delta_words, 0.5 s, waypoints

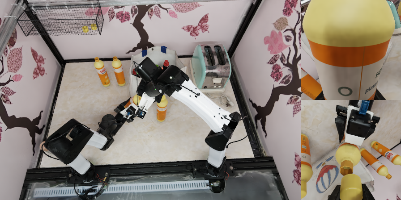R -40 663 409, -37 87 31, -85 -46 25, 27. L -103 812 451, 54 3 84, 72 50 -48, 46. Camera 962, -2 87 50, 100 2 0

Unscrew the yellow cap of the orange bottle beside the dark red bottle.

R right 4 up 3 near 6 tipnear 1 ccw 1 close 27 L right 0 tipaway 0 close 44
